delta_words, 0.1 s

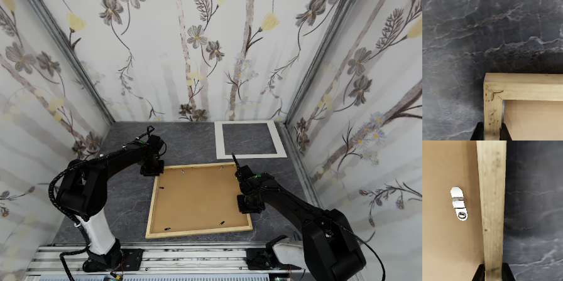R 164 762 234, 1 100 -5, 100 0 8, 13. L -271 772 412, -2 100 8, 100 2 8, 13. Camera 803, 0 77 64, 100 -1 0

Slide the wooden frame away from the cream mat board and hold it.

R left 14 down 1 away 13 tipaway 2 ccw 1 tipleft 1 close 13 L left 15 up 7 away 2 tipaway 3 ccw 1 tipright 1 close 13
